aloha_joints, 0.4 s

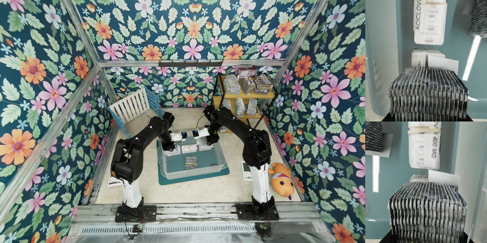R joints 26 124 111 -73 -11 -72, 376 -87 92, -5 18 -98, 99 15 -2, 58. L joints -22 107 85 -61 10 57, 338 141 91, 4 -19 -98, -98 -18 0, 57. Camera -120 73 885, 63 -1 -77, -1 -100 0
[-0.387, 1.865, 1.479, -1.063, 0.169, 1.003, 0.62, 0.457, 2.169, 1.930, -1.281, -0.188, -1.259, 0.63]

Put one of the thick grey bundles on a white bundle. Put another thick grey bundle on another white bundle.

[-0.384, 1.870, 1.490, -1.056, 0.209, 1.018, 0.46, 0.458, 2.144, 1.924, -1.282, -0.160, -1.250, 0.46]
